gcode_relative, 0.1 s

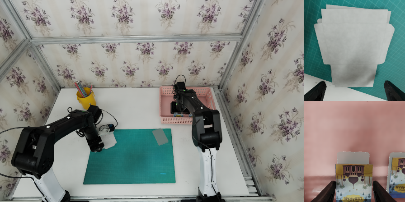R 503 -245 41, 30 -2 -95, -6 -100 0, 56. L 306 220 33, -1 -1 -100, -87 -49 1, 86. Camera -115 -77 881, 64 0 -76, -1 -100 0

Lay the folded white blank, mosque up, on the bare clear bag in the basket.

T1 G91 G1 X0.4 Y0.2 Z-2.5 A0.0 B0.0 C0.0 S52.7
T2 G91 G1 X0.3 Y0.2 Z-1.0 A0.0 B0.0 C0.0 S87.2
